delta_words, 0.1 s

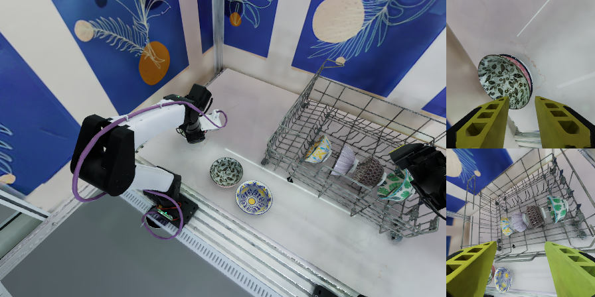R 426 415 235, 22 68 70, 61 46 -65, 70. L -107 613 508, -4 90 43, 32 41 -85, 36. Camera 708, 0 82 58, 100 0 0

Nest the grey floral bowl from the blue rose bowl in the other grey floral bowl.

R right 0 open 1 L right 1 down 15 near 3 tipnear 1 cw 1 tipright 1 open 1
